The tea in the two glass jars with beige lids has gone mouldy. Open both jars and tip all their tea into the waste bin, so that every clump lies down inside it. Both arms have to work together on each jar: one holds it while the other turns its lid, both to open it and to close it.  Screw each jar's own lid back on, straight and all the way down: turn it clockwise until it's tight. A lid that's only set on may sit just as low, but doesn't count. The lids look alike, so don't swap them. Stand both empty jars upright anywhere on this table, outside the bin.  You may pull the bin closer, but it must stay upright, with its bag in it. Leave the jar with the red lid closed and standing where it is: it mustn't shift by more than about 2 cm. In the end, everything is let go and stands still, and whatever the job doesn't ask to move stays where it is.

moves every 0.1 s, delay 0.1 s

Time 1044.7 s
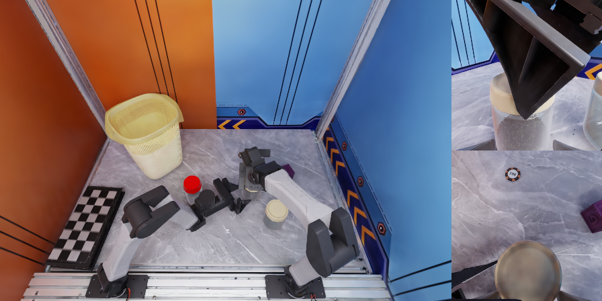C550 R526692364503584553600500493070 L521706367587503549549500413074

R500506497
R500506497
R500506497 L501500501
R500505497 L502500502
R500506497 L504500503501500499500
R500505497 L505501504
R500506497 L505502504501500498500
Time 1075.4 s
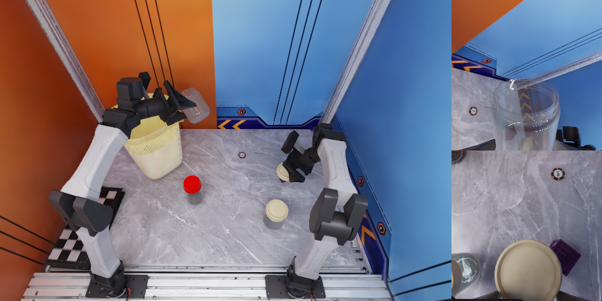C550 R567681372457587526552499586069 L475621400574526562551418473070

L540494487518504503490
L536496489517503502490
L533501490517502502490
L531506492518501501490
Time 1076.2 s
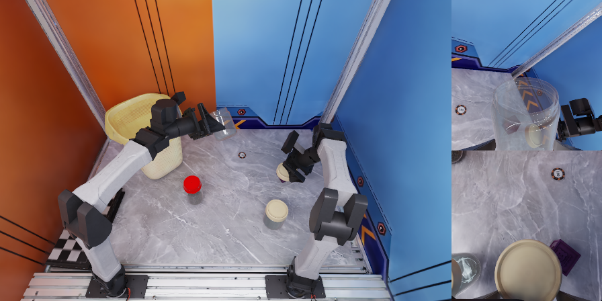C550 R567681372457587526552499586069 L496637389579523556553429454070

L529503488520501496490
L528502487520500495490
L528502487520500495490
L525504487521500496490
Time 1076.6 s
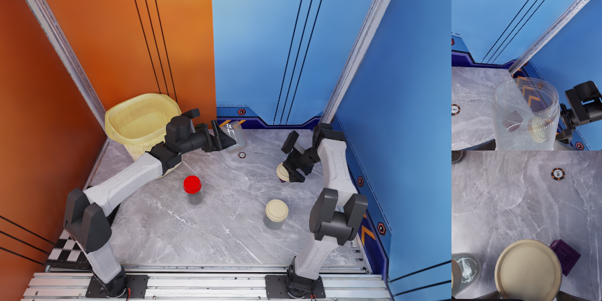C550 R567681372457587526552499586069 L505647383582520554552435445070

L523506488521501496490
L521508489521501497490
L519512490521501498490
L518517491522501499490
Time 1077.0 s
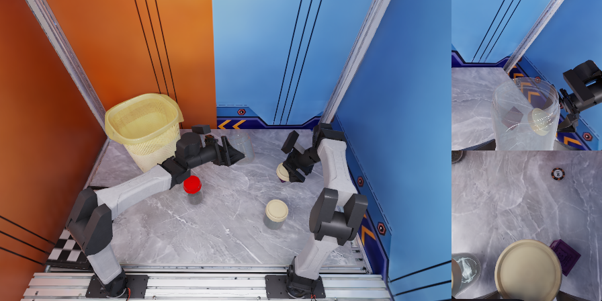C550 R567681372457587526552499586069 L512655377584514552550444434070

L518524492521501500490
L513518497516499499490
L514525498515499500490
L515532497516500501490
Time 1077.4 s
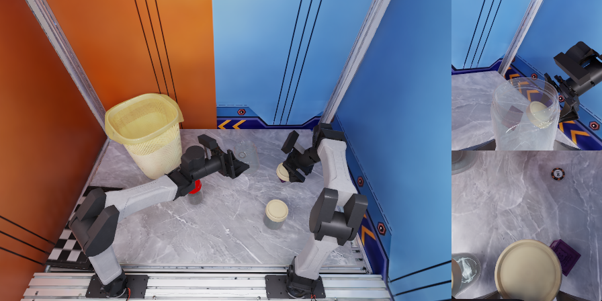C550 R567681372457587526552499586069 L516662373586507550548457424070

L517541494517500503490
L513535495513500502490
L512535494513500502490
L512532495515500501490
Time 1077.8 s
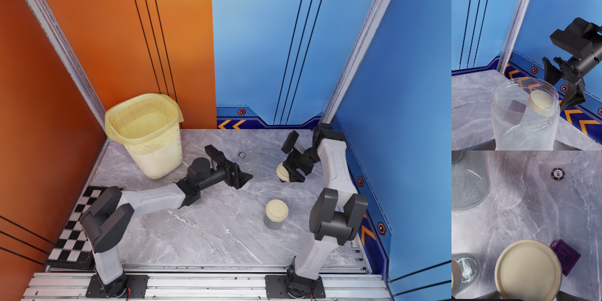C550 R567681372457587526552499586069 L520674370587507548547467418070

L513535493518500501490
L512544494518499503490
L508549496518498504490
L504545500518497503490
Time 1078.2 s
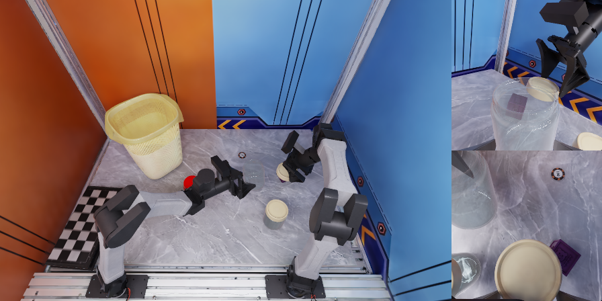C550 R567681372457587526552499586069 L524686368589505546546480414070

L499542505519496502490
L497538508519495501490
L497525507516495499490
R494500500500498500490 L497520504512496498490
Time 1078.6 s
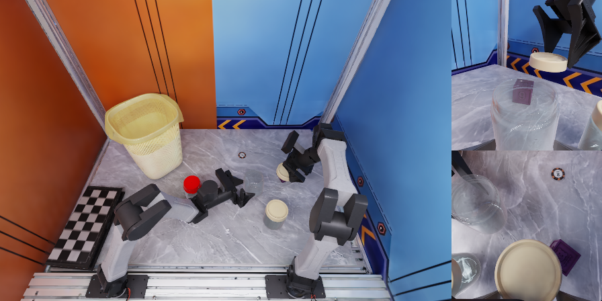C550 R567681372457587526552499586069 L524700370588504548548494413070

R488500499500496500490 L497516501510497497490
R474500498500491500490 L498516500508497496490
R462500496500488500490 L498520499505497497490
R452500494500485500490 L498518498503498498490
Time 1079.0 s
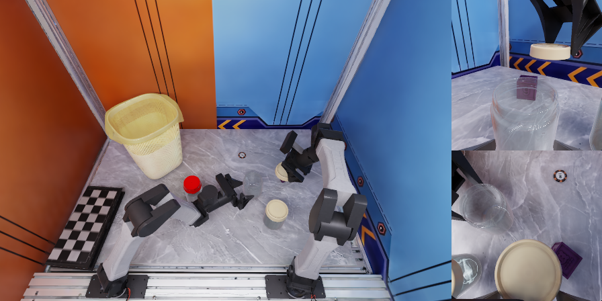C550 R562680372456587524547499588069 L524705371587501549549499413070

R451500494500484500490 L498512498503498497490
R463501496500488500490 L498509497503498498490
R466501496500489500490 L498509497503498498490
R467502496500489500490 L498509497502498499490
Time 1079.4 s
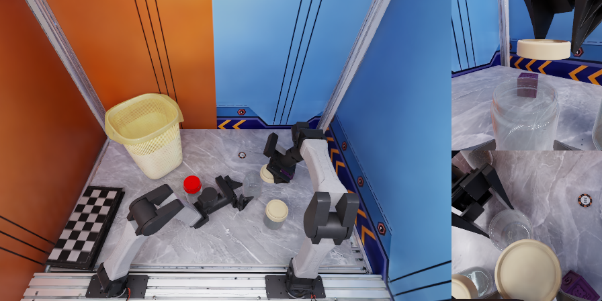C550 R548680371453587517533499594069 L524706371587500549549499413070

R468502496500489500490 L498509497
R476502498500492500490 L498509497
R480503499500493500490 L498509497
R483504500500494500490 L498508497
